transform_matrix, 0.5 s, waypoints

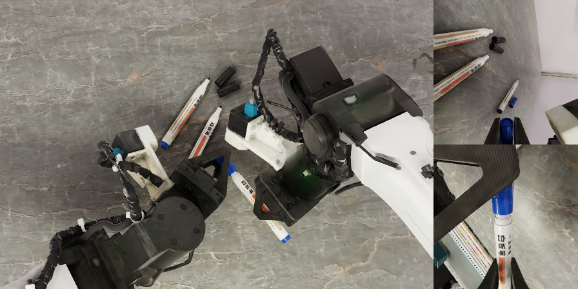R 236 -60 85, -36 38 -85, 60 -61 -52, 13. L 292 8 84, 77 -41 -49, 35 -37 86, 14. Camera 163 -5 751, 22 2 -98, 11 -99 0
right matrix: 0.717 0.598 -0.357 0.236 0.697 -0.607 0.383 -0.060 0.012 -0.523 -0.852 0.085; gripper: 0.013
left matrix: 0.534 0.352 0.769 0.292 0.833 -0.373 -0.408 0.008 0.143 0.859 -0.492 0.084; gripper: 0.014

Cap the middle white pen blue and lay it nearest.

right matrix: 0.716 0.636 -0.287 0.256 0.687 -0.570 0.450 -0.044 0.123 -0.520 -0.845 0.093; gripper: 0.000
left matrix: 0.620 0.343 0.706 0.268 0.779 -0.378 -0.500 -0.021 0.096 0.860 -0.501 0.084; gripper: 0.000
